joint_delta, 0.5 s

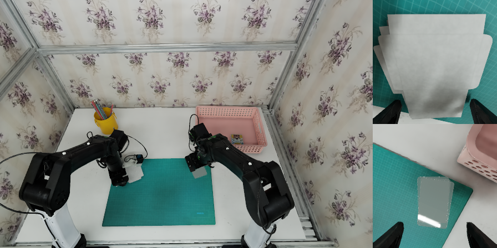R joints 25 100 71 -44 0 3, 340 -136 80, 27 13 -95, 40 -92 -1, 78. L joints -16 108 69 -52 0 51, 312 214 22, -1 0 -100, -92 -39 1, 83. Camera -115 -77 881, 64 0 -76, -1 -100 0

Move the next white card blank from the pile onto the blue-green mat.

R511507490524512518501 L500500500500500500501
